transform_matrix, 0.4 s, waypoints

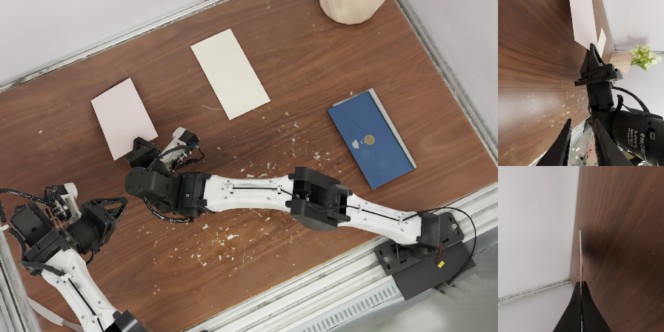R 458 174 99, 91 4 -42, -41 -16 -90, 2. L 321 262 166, 34 -75 -57, 24 -52 82, 32. Camera -50 149 1398, 26 -13 -96, -43 -90 0
right matrix: 0.105 -0.408 0.907 0.458 -0.987 -0.155 0.045 0.174 0.123 -0.900 -0.419 0.099; gripper: 0.002
left matrix: 0.908 0.239 0.344 0.321 0.419 -0.519 -0.746 0.262 0.000 0.821 -0.571 0.166; gripper: 0.032

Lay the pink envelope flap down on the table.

right matrix: 0.110 -0.418 0.902 0.447 -0.982 -0.185 0.034 0.174 0.153 -0.889 -0.431 0.074; gripper: 0.014
left matrix: 0.909 0.241 0.340 0.322 0.417 -0.523 -0.744 0.262 -0.002 0.817 -0.576 0.165; gripper: 0.033
